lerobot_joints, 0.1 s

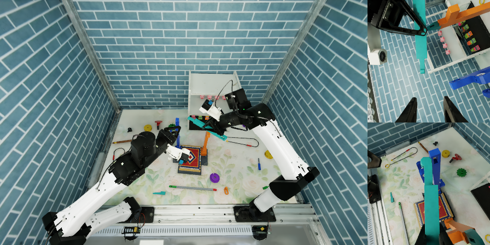R joints 30 93 114 -71 -30 -23, 294 -44 352, 24 71 -67, 91 -40 -10, 14. L joints -46 54 62 -19 -8 104, 253 81 377, 78 -59 -18, 2 33 -95, 35. Camera -122 58 892, 63 -1 -78, -1 -100 0
{"right_j1.pos": 29.5, "right_j2.pos": 93.2, "right_j3.pos": 114.3, "right_j4.pos": -71.3, "right_j5.pos": -29.5, "right_j6.pos": -23.4, "right_grip.pos": 15, "left_j1.pos": -45.5, "left_j2.pos": 54.5, "left_j3.pos": 62.4, "left_j4.pos": -18.7, "left_j5.pos": -8.4, "left_j6.pos": 104.3, "left_grip.pos": 38}

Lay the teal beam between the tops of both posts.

{"right_j1.pos": 29.5, "right_j2.pos": 93.2, "right_j3.pos": 114.3, "right_j4.pos": -71.3, "right_j5.pos": -29.5, "right_j6.pos": -23.4, "right_grip.pos": 0, "left_j1.pos": -39.1, "left_j2.pos": 54.5, "left_j3.pos": 61.8, "left_j4.pos": -18.3, "left_j5.pos": 0.8, "left_j6.pos": 98.8, "left_grip.pos": 38}
